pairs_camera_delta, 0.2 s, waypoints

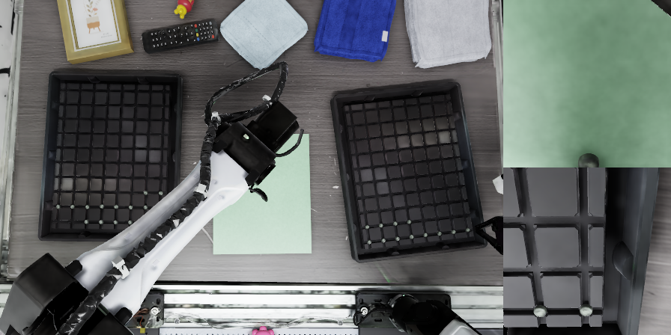R 469 121 532, -2 9 100, 99 -10 3, 29. L -16 -1 593, -3 6 100, 82 -57 6, 7. Camera 609, 1 -7 -100

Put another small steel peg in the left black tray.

R: rotation rx=-0.1 ry=-0.1 rz=+0.0 grip=+1 | L: position x=+2 y=+7 z=-25 rotation rx=-1.3 ry=+0.6 rz=-0.7 grip=-7
